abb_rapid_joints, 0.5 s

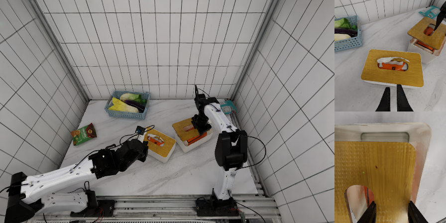R joints 8 110 98 -75 -1 71, 370 -245 128, 5 3 -100, -88 -47 -6, 44. L joints -62 68 56 -31 -32 -24, 234 47 228, 76 -33 -55, -40 -91 -1, 5. Camera -131 -63 885, 65 0 -76, 0 -100 0
T_ROB_R: MoveAbsJ [8.1,110.0,98.3,-74.9,-1.2,70.5], vmax, fine, tool0;
T_ROB_R: g_MoveTo 44.0;
T_ROB_L: MoveAbsJ [-62.5,67.7,56.3,-30.9,-31.7,-24.4], vmax, fine, tool0;
T_ROB_L: g_MoveTo 5.3;

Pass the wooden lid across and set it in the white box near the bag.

T_ROB_R: MoveAbsJ [7.8,110.0,98.0,-76.3,-0.4,70.4], vmax, fine, tool0;
T_ROB_R: g_MoveTo 0.0;
T_ROB_L: g_MoveTo 4.0;
